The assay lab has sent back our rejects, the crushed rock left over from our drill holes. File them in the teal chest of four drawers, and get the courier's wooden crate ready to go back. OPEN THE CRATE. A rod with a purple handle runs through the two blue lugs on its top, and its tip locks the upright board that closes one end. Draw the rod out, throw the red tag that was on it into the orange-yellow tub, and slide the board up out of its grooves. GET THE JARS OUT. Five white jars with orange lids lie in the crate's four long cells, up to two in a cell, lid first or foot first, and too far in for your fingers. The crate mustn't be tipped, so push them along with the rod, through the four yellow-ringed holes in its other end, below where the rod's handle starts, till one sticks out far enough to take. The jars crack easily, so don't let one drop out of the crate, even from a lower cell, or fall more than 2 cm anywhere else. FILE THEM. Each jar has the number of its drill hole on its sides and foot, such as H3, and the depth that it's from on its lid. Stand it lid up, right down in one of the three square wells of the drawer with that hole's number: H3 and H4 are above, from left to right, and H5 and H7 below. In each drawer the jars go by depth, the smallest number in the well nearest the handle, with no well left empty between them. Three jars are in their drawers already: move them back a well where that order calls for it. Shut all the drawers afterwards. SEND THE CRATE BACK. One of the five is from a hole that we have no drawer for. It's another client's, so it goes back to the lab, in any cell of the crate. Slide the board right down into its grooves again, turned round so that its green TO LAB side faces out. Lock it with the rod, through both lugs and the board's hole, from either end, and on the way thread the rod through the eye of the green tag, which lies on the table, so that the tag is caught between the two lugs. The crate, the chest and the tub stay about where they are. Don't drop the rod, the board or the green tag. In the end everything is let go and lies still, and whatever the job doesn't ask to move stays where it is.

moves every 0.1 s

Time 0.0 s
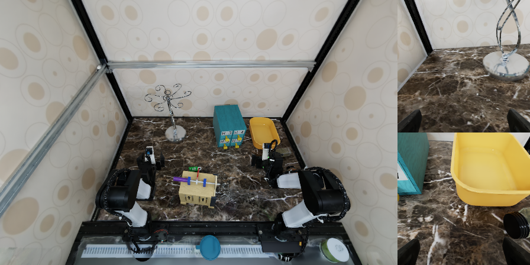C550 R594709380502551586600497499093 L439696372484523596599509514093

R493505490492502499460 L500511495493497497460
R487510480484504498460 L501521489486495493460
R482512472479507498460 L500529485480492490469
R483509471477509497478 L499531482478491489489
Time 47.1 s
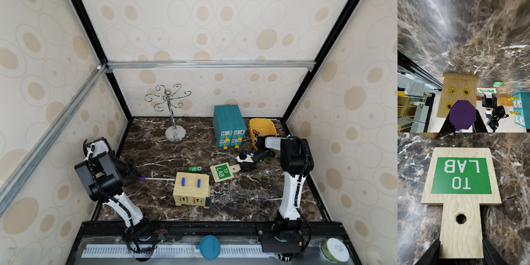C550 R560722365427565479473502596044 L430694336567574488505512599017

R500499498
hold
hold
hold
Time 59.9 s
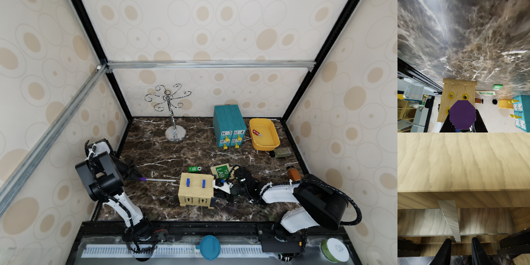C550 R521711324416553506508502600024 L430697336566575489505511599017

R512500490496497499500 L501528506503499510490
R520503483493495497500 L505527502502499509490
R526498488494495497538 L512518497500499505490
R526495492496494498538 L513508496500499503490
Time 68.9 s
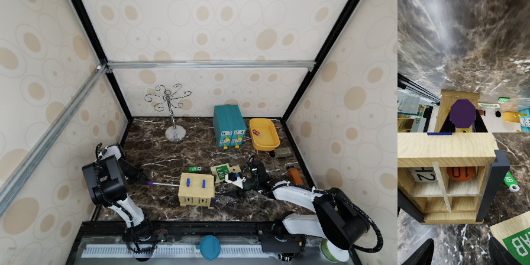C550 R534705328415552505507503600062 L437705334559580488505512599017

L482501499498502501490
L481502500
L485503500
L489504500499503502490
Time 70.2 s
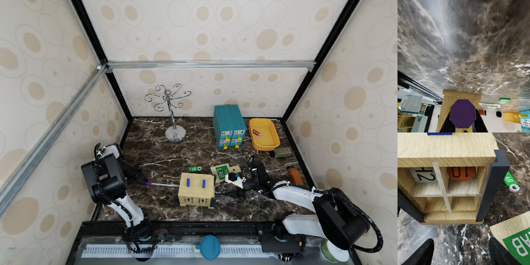C550 R534705328415552505507503600062 L436705334559579486505514599017

L497504505
L498504505
L498504504
L499503502
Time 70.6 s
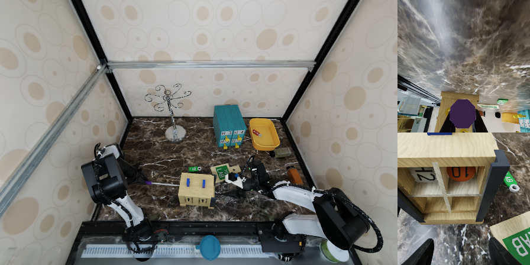C550 R534705328415552505507503600062 L435705335558580487505512599017

L499502501
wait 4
L502501499
L502501499
hold
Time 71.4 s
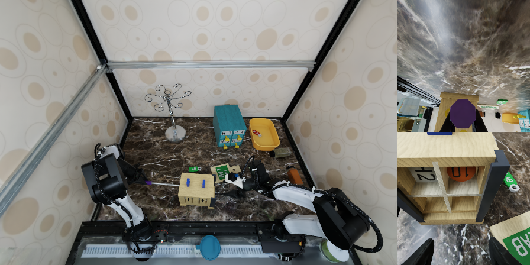C550 R534705328415552505507503600062 L435706335558580487505512599017

hold
L507500500
L508500500
L509499500
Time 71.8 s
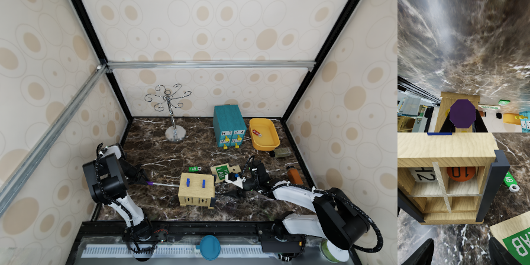C550 R534705328415552505507503600062 L437706335558580486506513599017

L504498501
L504497499
L504497498
L504495499
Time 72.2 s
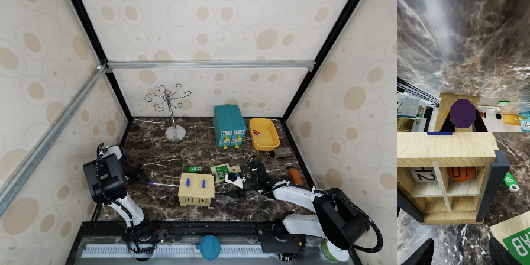C550 R534705328415552505507503600062 L437707335558580487505513599017

L504494500
L504495501
L505495502
L505496501
L504497501
L504497500
L504497499
L504496499
L505495499
L505495499
L505495499
L505495500
L505495499
L500500500500500500490
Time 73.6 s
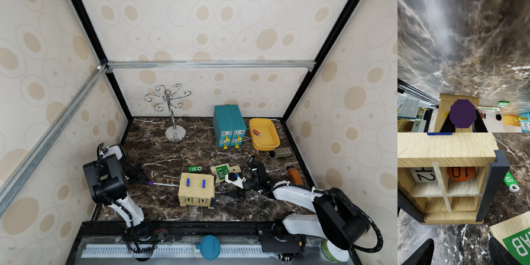C550 R534705328415552505507503600062 L437707335557581487506512599017

L500500500
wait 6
L494500500
L489500500501500499490
L489499500
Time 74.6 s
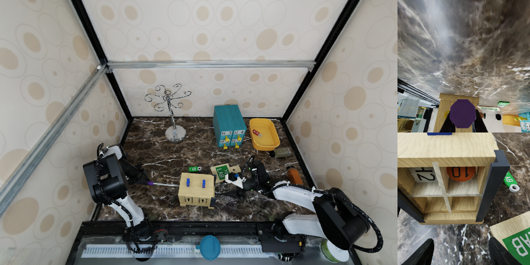C550 R534705328415552505507503600062 L437707335558580487505513599017

L486499500501501499490
L485499501
L486499501501502500490
L490499500
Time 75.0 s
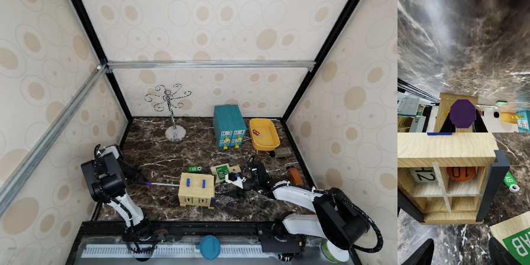C550 R534705328415552505507503600062 L434707335560579487504513599017

L492498500
L496495500
L499492501
L501494501
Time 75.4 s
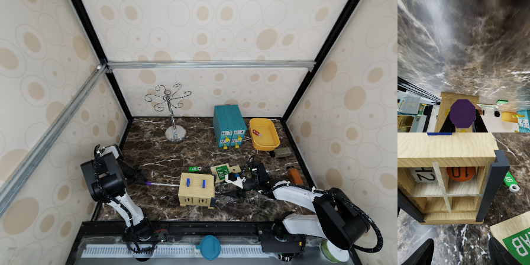C550 R534705328415552505507503600062 L435707335560579487505513599017

L501495502
L500496502502501502490
L498496502
L497496501502500503490
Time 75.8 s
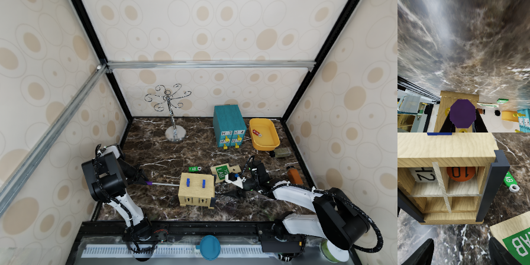C550 R534705328415552505507503600062 L436707335561578487505513599017

L496496501502500503490
L496496501502501503490
L496496501502501503490
L496497501502501503490
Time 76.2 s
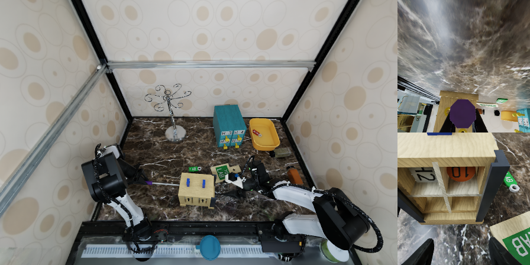C550 R534705328415552505507503600062 L436706335560579487505512599017

L496498500
L497499500
L497501500
L497501500
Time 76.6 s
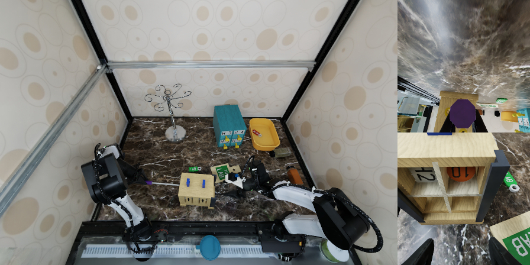C550 R534705328415552505507503600062 L435706335559580488505512599017

L498500500
hold
hold
hold
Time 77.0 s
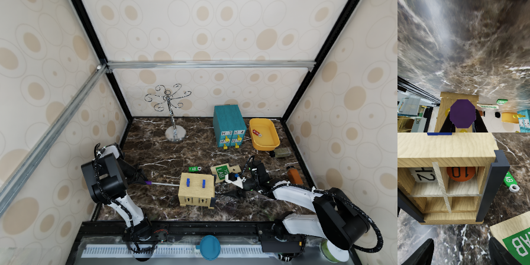C550 R534705328415552505507503600062 L435706335559580487505512599017

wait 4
L502500500
hold
hold
hold
L508500500
L509500499
L510501499
L508503498
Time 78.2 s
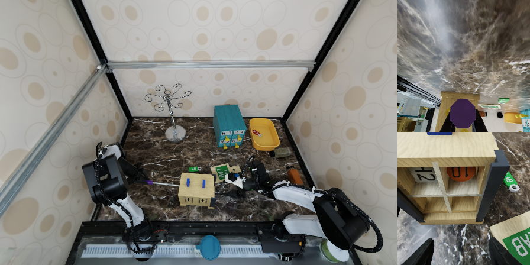C550 R534705328415552505507503600062 L437705335557581487507511599017

L507504498499498498490
L507503497499498498490
L507502498499498498490
L507501498499498498490
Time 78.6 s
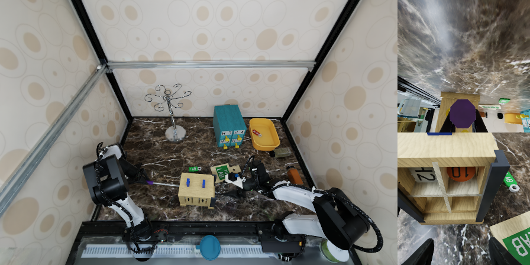C550 R534705328415552505507503600062 L437705335557581487507511599017

L508501498499497498490
L508501499498497498490
L508501500498497497490
L508502502498497497490
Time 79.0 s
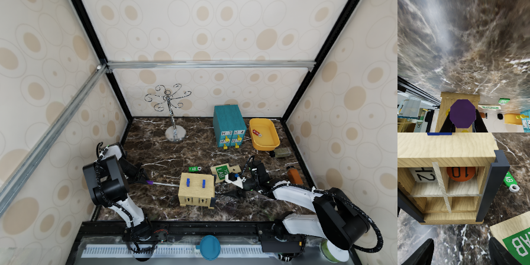C550 R534705328415552505507503600062 L437705335556582488507510599017

L509503502498498497490
L509504503498498497490
L508505502498498497490
L508506501498497496490
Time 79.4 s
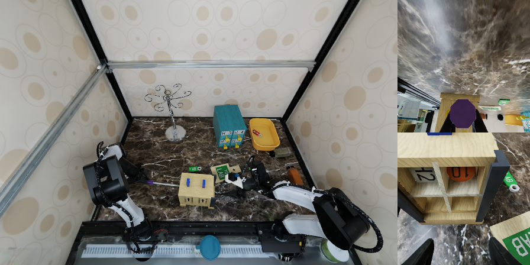C550 R534705328415552505507503600062 L437705336556582488507510599017

L508506500498497496490
L508506499498497496490
L508506498498497496490
L508505497498497496490
L510503497497497496490
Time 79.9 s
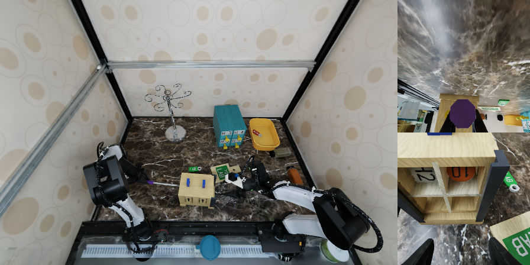C550 R534705328415552505507503600062 L437705336556582488507510599017

L510502498497498496490
L510502498497498496490
L510502498497498496490
L510502498497498496490
L509502498497498496490
L500500500500500500490
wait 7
L495501499499500499490
L490501498499500497490
L490501498
L488504498498500497490
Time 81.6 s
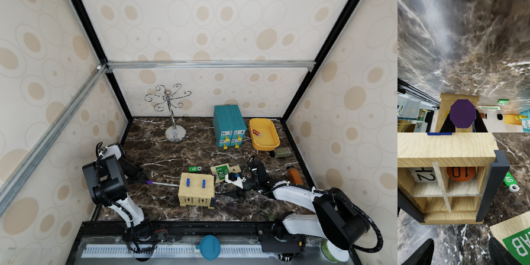C550 R534705328415552505507503600062 L436705336556582488507510599017

L489505499498499497490
L488506499498499497490
L490505499
L493503499
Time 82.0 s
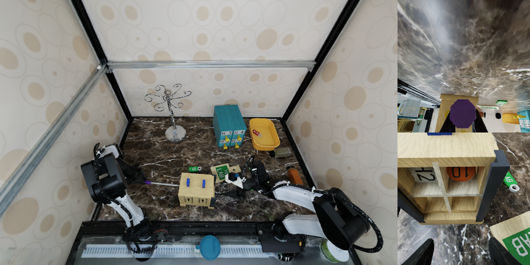C550 R534705328415552505507503600062 L434706336558581488506511599017

L496502499
L499501499
L502500499
L504499499
L504498499
L504498499
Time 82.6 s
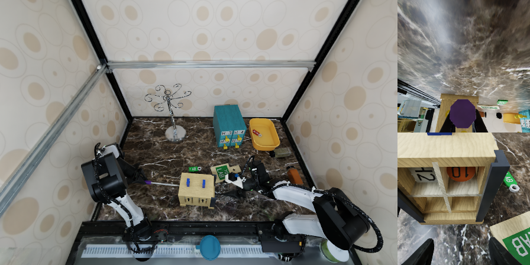C550 R534705328415552505507503600062 L434706336558581487507511599017

L502498498
L501499498
L500499498
L500499498
L500499498
L500499498
hold
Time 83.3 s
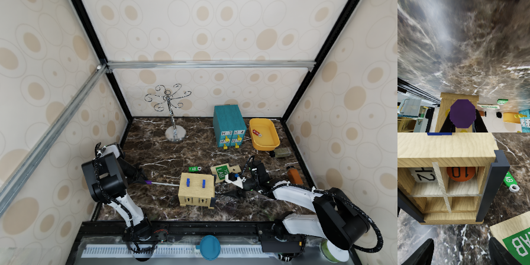C550 R534705328415552505507503600062 L435706336558580487507511599017

hold
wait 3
L502500499
hold
hold
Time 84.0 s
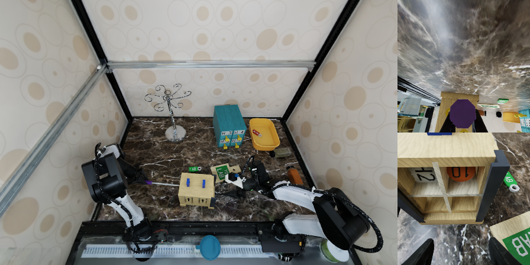C550 R534705328415552505507503600062 L435706336559580487506512599017

hold
L507500500
L508500500
L508500501
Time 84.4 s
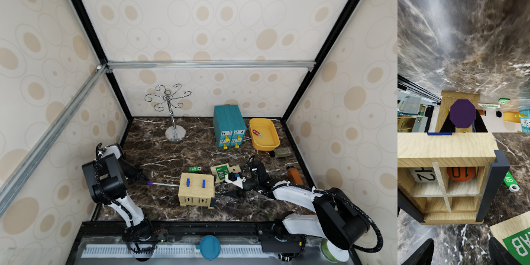C550 R534705328415552505507503600062 L437706335559579486506512599017

L505501502
L504502501
L504502500
L504501501
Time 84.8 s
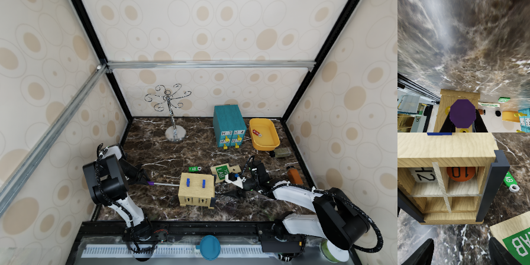C550 R534705328415552505507503600062 L438705334560579487505512599017

L504501501
L505501502
L505501503
L505501504
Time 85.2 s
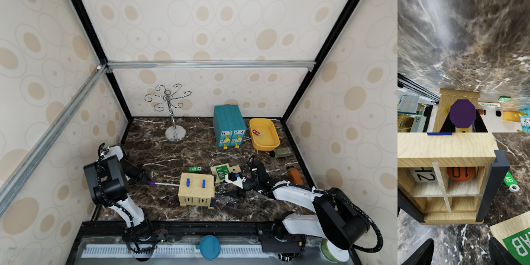C550 R534705328415552505507503600062 L440705335559579487505512599017

L505501504
L505503504
L504504505
L504505504
